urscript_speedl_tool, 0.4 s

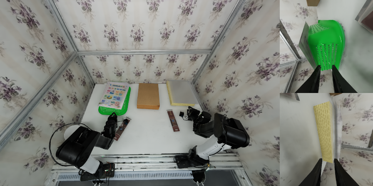R 426 728 439, -2 33 94, 9 -94 33, 30. L -213 716 375, -11 30 95, -7 95 -31, 27. Camera 786, 0 76 65, 100 0 0

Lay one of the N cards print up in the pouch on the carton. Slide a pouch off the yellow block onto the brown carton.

speedl(in_tool([-0.005, -0.001, 0.003, 0.00, -0.02, 0.02]), a=5) # right
rq_move(171) # right
speedl(in_tool([0.001, -0.005, 0.003, 0.01, -0.01, -0.01]), a=5) # left
rq_move(181) # left
